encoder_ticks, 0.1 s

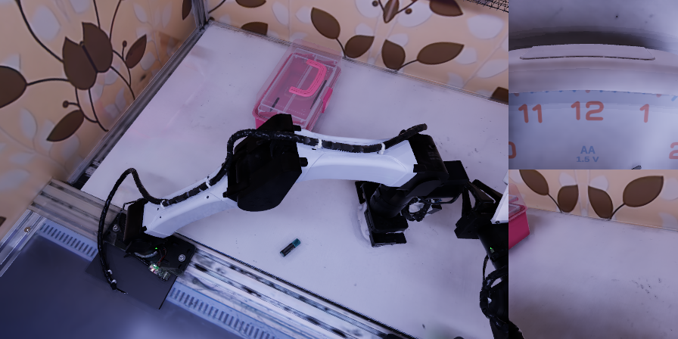R joints -3 46 13 19 -25 -3, 297 -246 178, 90 39 -20, 39 -92 -5, 12. L joints -62 144 130 -78 1 0, 234 -119 32, 0 2 -100, -88 -48 0, 93. Camera -111 2 701, 47 21 -86, 40 -91 -1
2018,2567,2198,2262,1758,2012,12,1346,3691,3530,1157,2058,2049,93

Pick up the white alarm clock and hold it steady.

2018,2567,2199,2262,1758,2012,11,1348,3692,3530,1156,2063,2050,93
